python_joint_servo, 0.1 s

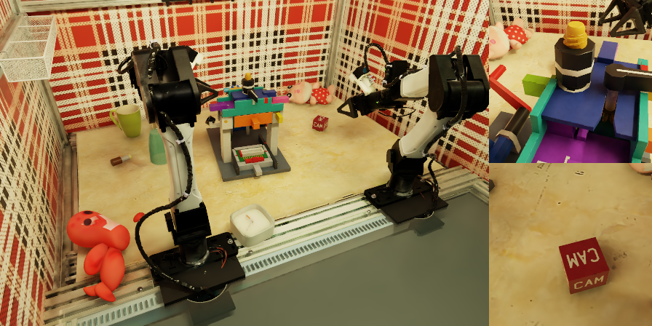R joints -25 60 27 -5 -38 -24, 308 -335 141, 82 29 -50, 31 -95 -4, 78. L joints -1 93 72 -36 75 56, 344 140 263, 12 -97 -22, -99 -12 -1, 50. Camera -517 394 640, 75 -32 -58, -39 -92 0
right.servo_j([-0.435, 1.053, 0.473, -0.092, -0.669, -0.411])
right.gripper.move(0.078)
left.servo_j([-0.014, 1.616, 1.262, -0.629, 1.305, 0.985])
left.gripper.move(0.050)

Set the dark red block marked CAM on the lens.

right.servo_j([-0.517, 1.284, 0.468, 0.133, -0.884, -0.555])
